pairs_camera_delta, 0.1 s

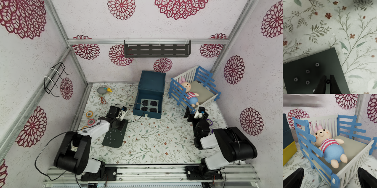R 368 105 874, 14 -74 66, 99 12 -8, 94. L -140 210 914, 23 23 95, 87 38 -30, 6. Camera 882, 0 -64 -77

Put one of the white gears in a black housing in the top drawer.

R: position x=+0 y=+0 z=+0 | L: position x=+5 y=-63 z=-19 rotation rx=+4.9 ry=-2.3 rz=-3.8 grip=-6
